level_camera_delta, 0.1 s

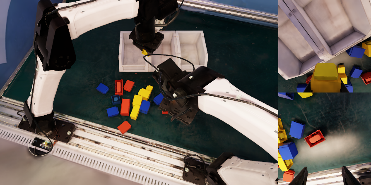R 118 592 219, 4 99 15, 85 4 -52, 55. L 27 562 452, 7 99 11, 84 0 -54, 32. Camera 699, -1 90 44, 100 1 0

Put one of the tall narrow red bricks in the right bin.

R467500499499510502499 L492498523501486499468
